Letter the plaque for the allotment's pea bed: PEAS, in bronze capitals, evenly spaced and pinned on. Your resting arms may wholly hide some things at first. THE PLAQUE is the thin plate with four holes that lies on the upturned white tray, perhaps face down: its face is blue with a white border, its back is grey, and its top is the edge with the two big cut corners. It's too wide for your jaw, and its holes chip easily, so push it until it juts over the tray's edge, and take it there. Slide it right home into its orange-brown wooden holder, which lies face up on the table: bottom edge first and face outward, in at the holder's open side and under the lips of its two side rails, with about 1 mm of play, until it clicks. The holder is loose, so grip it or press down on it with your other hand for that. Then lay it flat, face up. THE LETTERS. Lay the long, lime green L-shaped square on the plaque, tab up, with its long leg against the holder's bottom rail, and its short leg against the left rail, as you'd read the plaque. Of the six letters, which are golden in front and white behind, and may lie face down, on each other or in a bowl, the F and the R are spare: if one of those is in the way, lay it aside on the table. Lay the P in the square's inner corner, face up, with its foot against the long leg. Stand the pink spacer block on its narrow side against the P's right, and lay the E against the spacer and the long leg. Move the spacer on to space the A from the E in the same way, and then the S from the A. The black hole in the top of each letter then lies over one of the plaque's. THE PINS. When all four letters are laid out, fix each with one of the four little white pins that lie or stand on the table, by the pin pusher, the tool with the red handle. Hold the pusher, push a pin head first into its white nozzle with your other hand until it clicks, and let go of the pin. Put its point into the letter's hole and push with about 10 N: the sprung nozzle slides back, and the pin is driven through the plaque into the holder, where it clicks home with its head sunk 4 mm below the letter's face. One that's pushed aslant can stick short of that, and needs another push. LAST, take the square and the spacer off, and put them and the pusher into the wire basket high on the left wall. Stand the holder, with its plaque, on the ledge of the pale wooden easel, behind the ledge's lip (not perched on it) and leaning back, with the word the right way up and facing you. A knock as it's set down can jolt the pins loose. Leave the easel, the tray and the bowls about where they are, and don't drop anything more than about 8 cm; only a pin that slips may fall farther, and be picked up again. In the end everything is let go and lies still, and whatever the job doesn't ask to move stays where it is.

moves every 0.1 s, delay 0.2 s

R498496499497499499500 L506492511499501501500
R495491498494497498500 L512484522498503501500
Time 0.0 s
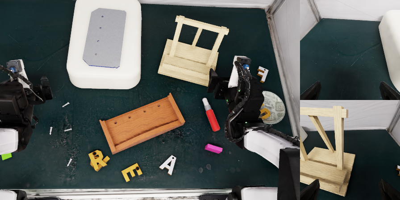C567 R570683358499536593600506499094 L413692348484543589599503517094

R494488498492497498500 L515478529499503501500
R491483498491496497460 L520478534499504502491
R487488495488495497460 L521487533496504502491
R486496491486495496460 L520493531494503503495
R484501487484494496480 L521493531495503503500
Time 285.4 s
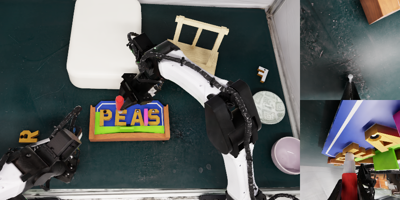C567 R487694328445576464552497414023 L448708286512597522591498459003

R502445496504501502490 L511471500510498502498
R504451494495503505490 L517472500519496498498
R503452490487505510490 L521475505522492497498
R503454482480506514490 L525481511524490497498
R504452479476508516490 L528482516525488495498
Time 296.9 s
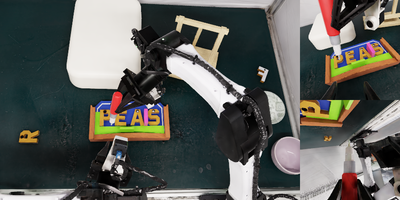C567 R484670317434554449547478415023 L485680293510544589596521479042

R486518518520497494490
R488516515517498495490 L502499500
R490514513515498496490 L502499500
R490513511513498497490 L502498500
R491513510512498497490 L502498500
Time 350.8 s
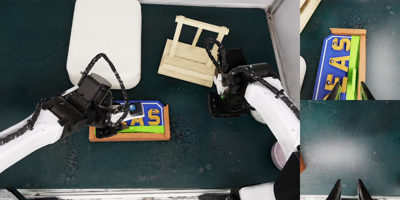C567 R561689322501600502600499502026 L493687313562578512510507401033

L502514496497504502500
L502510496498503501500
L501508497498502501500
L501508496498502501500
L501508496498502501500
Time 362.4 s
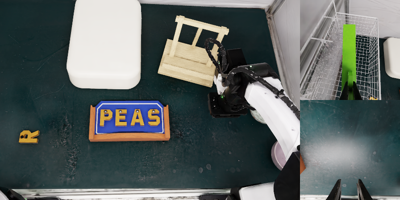C567 R561689322501600502600499502026 L370606322485561578598500518007

L494524501490500499494
L494520501492500499494
L494518501492500499494
L494518501492500499494
L494520501492500499494
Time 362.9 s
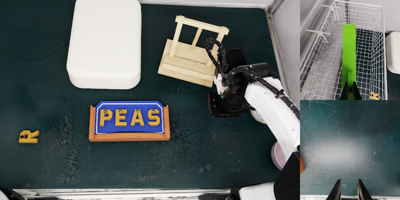C567 R561689322501600502600499502026 L370610322486567573598501518007

L495519500492500499494
L495516500493500499494
L496512500494500499494
L496511501495500499494
L495510501496500500494
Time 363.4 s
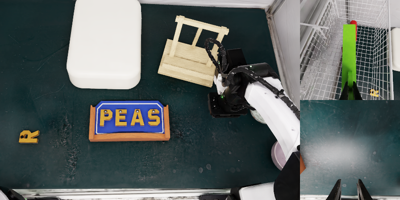C567 R561689322501600502600499502026 L369614322486570570598501519007

L496508501496500500494
L496508501496500500494
L496507501497500500494
L497504500
hold
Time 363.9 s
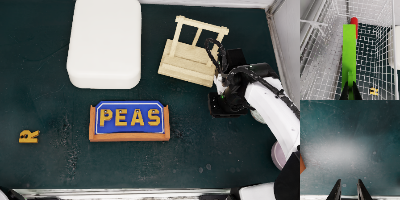C567 R561689322501600502600499502026 L369616322487572568598501519007

hold
L500499499500500500516
L500499499500500500516
L500498500500500500513
hold
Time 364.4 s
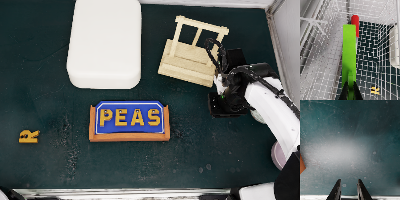C567 R561689322501600502600499502026 L368616322487573567598501518015

hold
L500502500
L500503500
hold
L499486500507500501500
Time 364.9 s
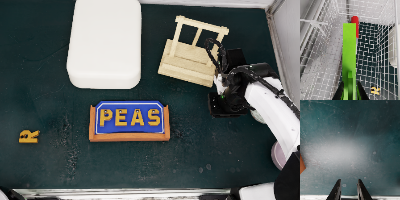C567 R561689322501600502600499502026 L368616322486573567598501518021

L499470500513499502500
L500468500514500502500
L501456501519500504500
L504449502522501504500
L505453502520501504500
L506447502522502505500
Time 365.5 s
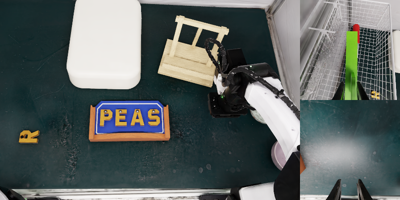C567 R561689322501600502600499502026 L367611322485568572598501519021

L507444501524502505500
L505452501521502504500
L506448501522502505500
L507443501523502506500
L506450501520502505500
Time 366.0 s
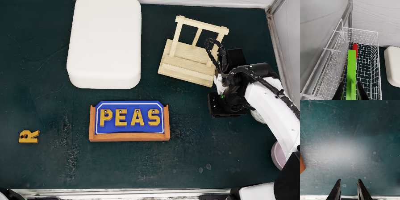C567 R561689322501600502600499502026 L367597322482550585598501520021

L515462499511503504500
L525474498502504503500
L535492498495504500500
L540515498490503496500
L536531496486500494500
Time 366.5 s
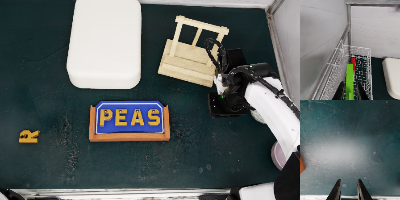C567 R561689322501600502600499502026 L369583322480536591598504520021

L534532493487498496500
L534526490490498499500
L532524490492497499500
L529522491493496500500
L527523493493496500500
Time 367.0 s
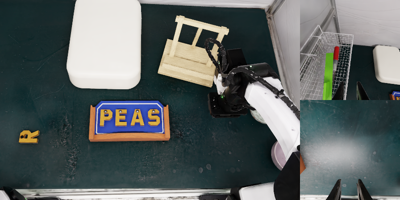C567 R561689322501600502600499502026 L387593323490551585599501511021

L524523495494496500500
L522523496494495500500
L522522497495495500500
L521520498497495500500
L521521498497494500500
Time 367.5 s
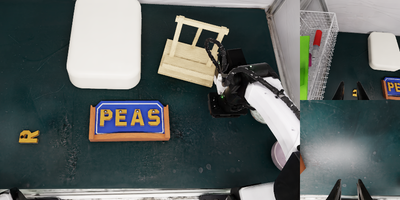C567 R561689322501600502600499502026 L402606321493563577600501508021

L521522499497494500500
L520520500498494500500
L519522500497494499500
L519523500497493499500
L519523500498494499500
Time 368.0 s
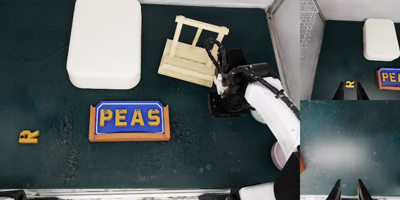C567 R561689322501600502600499502026 L416618320496572569600501505021

L520524500498494499500
L520525501498494498500
L520523502498494498500
L520525502497494498500
L520527502497495498500
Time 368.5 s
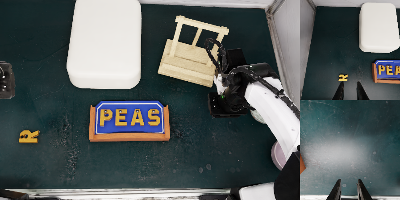C567 R561689322501600502600499502026 L427631319497580560600502504021

L520530503496495498500
R490493500 L521533503495495498500
R480486499501500501500 L522533504496495498500
R474481499 L522532503496496498500
R467486499502501502500 L521533503496496498500
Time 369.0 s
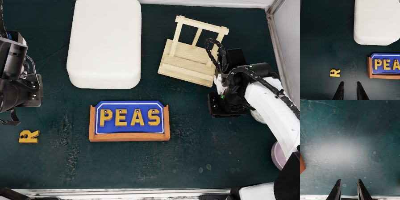C567 R560688322501600502600499502026 L437644318498586551600501503021

R465493498502502502500 L521533504495496498500
R464499497501503502500 L521534503495497498500
R463504499501503502500 L521536503494497498500
R462508502502504502500 L522537501494498497500
R462511505502504502500 L523537501494498496500
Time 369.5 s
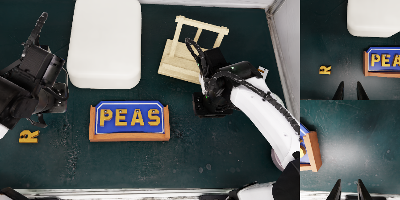C567 R548685321500600504600500505026 L446658318498591541600500503021

R462514506503504502500 L523538500493499496500
R463516507503504502500 L523539500492499496500
R464517508504503503500 L523539500492499496500
R467522508504503503500 L522541499491499496500
R471526508504503502500 L521540498491500496500
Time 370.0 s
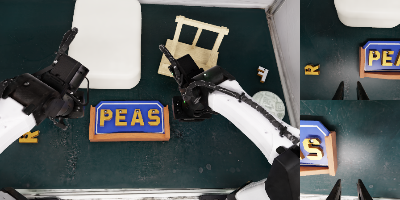C567 R534690319499600505600501504026 L454673318499595531600500502021

R475529506503503502500 L519538498491500496500
R483525503502503501500 L515528497494499496500
R490517503 L512524497494499496500
R494509504 L509521497494499497500
R496507503 L507521498494500498500
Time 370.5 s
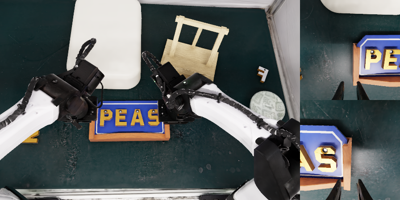C567 R525697320496600508600504502026 L460688318502598519600497502021

R498507501 L505520497494500498500
R498507500 L503517496495500498500
R499507499 L502514496495500499500
R499506499 L501514496495500499500
R500504499 L501514496495500500500
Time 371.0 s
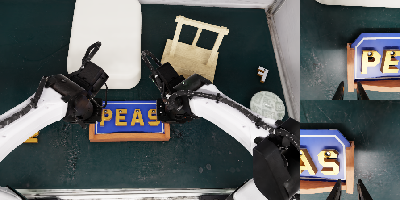C567 R524698321495599510600505501026 L463694318505599513600494501021

R501502500 L500513497495500500500
L499511497496500500500
L499507498
L498504498
L497503498
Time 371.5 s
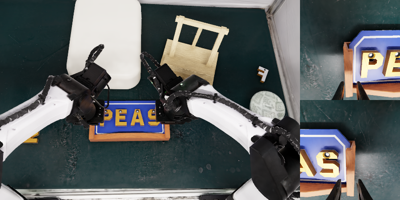C567 R524699321496599509600504501026 L464698318506599509600494501021

L497503498
L497503498
L497503498
L497503497
L498503497
L498502498
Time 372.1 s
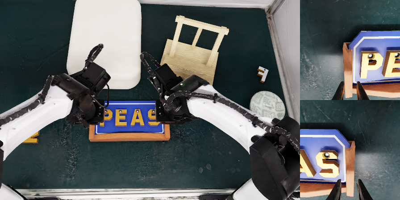C567 R524699321496599509600504501026 L464698318507599508600493501021

hold
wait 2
R500505499498499499500 L500505500498499501500
R500510499497499497500 L500510500497499502500
R500510500497499498500 L501510500497499502500
R499508501497499498500 L501508501498499502500
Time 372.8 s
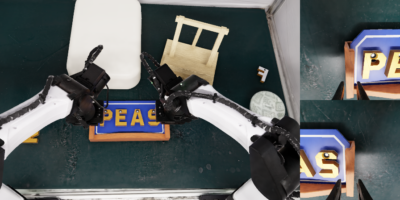C567 R524700321497600509600503501026 L464699317506600507600494501021

R498505502 L502505503499499501500
R498505503498499499500 L503505503498499501500
R497503503 L503504504
R497503504499499499500 L503503504499500501500
R496502505 L503502505
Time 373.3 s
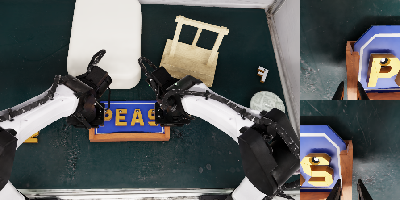C567 R525705320500600504600500501026 L463704316503600501600497501021

R495500506500499500500 L503501505
R495498506 L503499506
R495496507 L503497505
R496496505 L503496505
R496496505 L503496505
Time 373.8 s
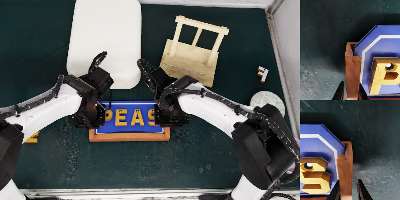C567 R525708320502600501600498501026 L463707316501600499600499501021

R496496505 L503496505
R496496505 L503496505
R498497503501499501475 L502497504500499500478
R499498501500499500475 L501499501500499501478
R500499499500500500487 L500500500500500501486
R500500499500500500487 L500500500500500500486
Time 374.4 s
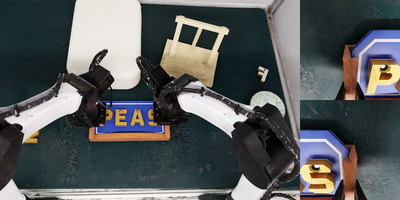C567 R524707321502600502600498501015 L464706317502600500600498502015

R500500499500500500487 L500500500500500500486
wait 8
R500488500 L500488500
R501476500 L500476500
R502464500501501500490 L502464502502500499490
R504455502 L504456503504501499490
R511444506509502499490 L510447509510501498490
R517437510513503499490 L515440513514502497490
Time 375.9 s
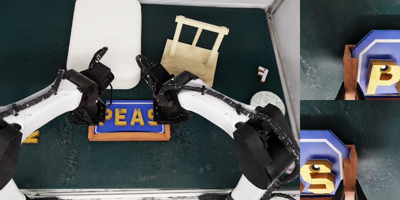C567 R524703321502600501600498501015 L464702317501600498600499502015

R525434515520504498490 L523438520521503497490
R530435519525504497490 L527440524525503496490
R531440521528504497490 L529444528528503496490
R531444523529504497490 L530447531529503496490
R532451525530504497490 L530452534531503496490
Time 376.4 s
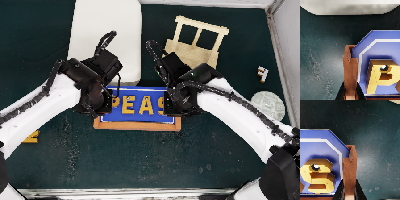C567 R531684324505599516600496496015 L471685322504599513600497497015

R531455527531504497490 L530455537532503496490
R530460530533504497490 L529458539533503496490
R529461534534504497490 L529458543535503496490
R530463536536504497490 L529459545536503496490
R531464537536504496490 L531460547537503495490
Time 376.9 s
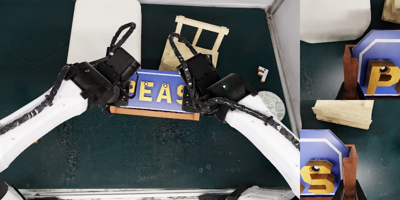C567 R543672328511590542599494488015 L483674331510592539599494490015

R532466537536504495490 L533463547537503494490
R534466536536505494490 L535464547537504494490
R534465536536505494490 L535461547537504494490
R533461536537505494490 L535457547538504493490
R533458536538505494490 L535453546539504493490
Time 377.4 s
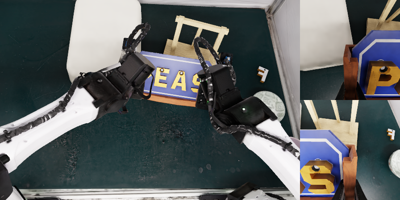C567 R553668334514575565598496482015 L493670341514577563598496483015

R533456536539505494490 L534450545539504493490
R531460540536504494490 L532454548537503493490
R528463542533503494490 L527457549534502494490
R520464537528502495490 L520458540528501494490
R513467536524500497490 L513460537524500496490
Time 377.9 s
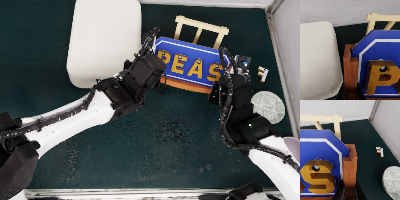C567 R566667344523550583597499474015 L507669356523552582597498475015

R509468534521500498490 L509461534521499497490
R509470533519500499490 L508463532519499498490
R507471525517500499490 L506464524517499498490
R506471521516500499490 L505465521516499498490
R505470520515500499490 L504464519515500498490
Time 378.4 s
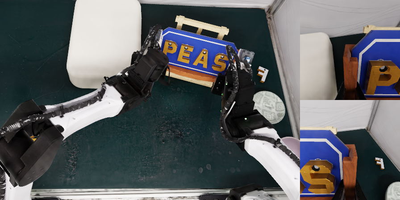C567 R570669352525541588596499473015 L511671365525543587596499473015

R506471520515500499490 L505465520515500498490
R505472520514500499490 L504467519514500498490
R506471519514500499490 L505466518514500498490
R506470519514500499490 L505465518514499498490
R506470520514500499490 L505465519514499498490
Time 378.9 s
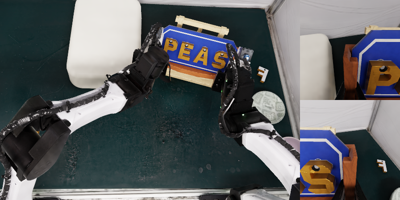C567 R571672356525540588596500473015 L512673369524542587596499473015

R505468518514500498490 L504463517514499498490
R503466516514499498490 L502462514514499497490
R503463514514499498490 L501460512514499497490
R502463514514499498490 L501459512514499497490
R502463514514499498490 L501459512514499497490
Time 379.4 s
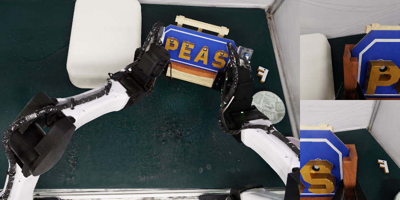C567 R572674358525540588596500472015 L513675371525543587596500473015

R502463514514499498490 L501459512514499497490
R502464513514499498490 L501461511514499497490
R501469511512500498490 L501466509512499497490
R500476507509500499490 L500474506509500498490
R500483504506500500490 L499481504506500499490
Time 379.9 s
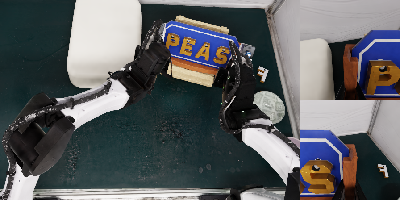C567 R572670360525535590596501473015 L513671373525537590596500473015

R499490502504500501490 L499487501504500500490
R499494500 L499491500
R499496500 L499494499
R499497499 L499496498
L499497498
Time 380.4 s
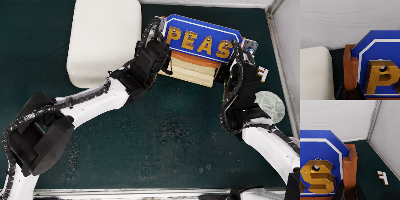C567 R572665362526529592596501473015 L514666375525531592596501473015

L499499498
hold
R500503500 L499503499
R500503500 L499503499
R500503500 L499504499
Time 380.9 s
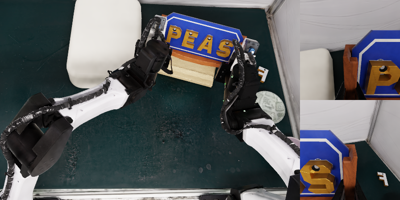C567 R572664361525528593596502473015 L514665375525530592596502473015

R500503500 L499503499
R500503500 L500503499
R500503500 L500503499
R500502500 L499503499
R500502500 L500503499
L500503499
L500503500
L500502500
R502507503 L501507503
R502512507 L502513507
R502519510 L503519510
R504523511 L506526512
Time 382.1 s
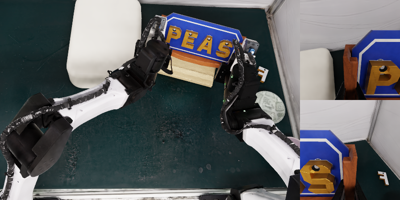C567 R572665362525529593596503473015 L513665375524530592596502474015

R507526510500501497490 L509531513500501497490
R509524508500502496490 L512531513500502496490
R510517504501502496490 L513523510501503496490
R511516501501503496490 L514521508501503496490
R511515500501503497490 L514520507501503497490
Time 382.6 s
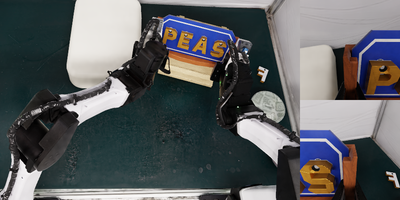C567 R570672366522530593597504476015 L511672378521532592597504476015

R510514499501503497490 L513518506501503497490
R510515498501503497490 L513519505501503497490
R511515497501503497490 L513518504501503497490
R510515497501503497490 L513518504501503497490
R510516496500503497490 L513519504500503497490
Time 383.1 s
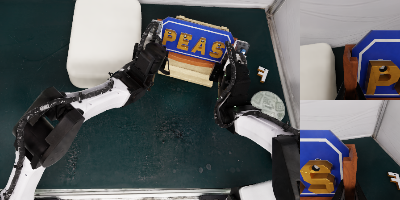C567 R571676368522530593597504476015 L512675379521531593597503477015

R510515496500503497490 L512519504500503497490
R509515496500503497490 L512519504500503497490
R509513495500503497490 L512517503500503497490
R509510495500503497490 L512514502500503497490
R509508494500503497490 L512512502500503497490
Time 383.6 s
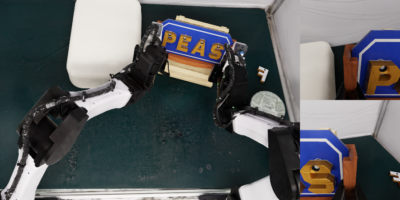C567 R571679369521530593597504476015 L512678380521531593597504477015

R509508494500503497490 L512511502500503497490
R509508494500503497490 L511512502500503497490
R509508494500503497490 L512512502500503497490
R508507495500503498490 L510510502500503497490
R505503497 L507506501
L502501501
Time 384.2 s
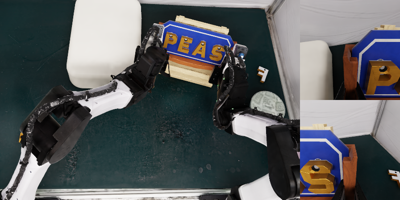C567 R572681368524529593597503474015 L514681380523531592597503475015

L501498501
hold
hold
hold
R500502500 L501501500
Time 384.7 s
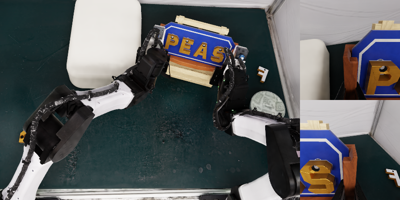C567 R573681367525529592596502473015 L515682380525530592597501474015

R501504500 L501504500
R501506501 L501505500
R500508501 L501507501
R500508501 L501507500
R500508501 L500507501
R500506501 L500505500
R500504501 L500503500
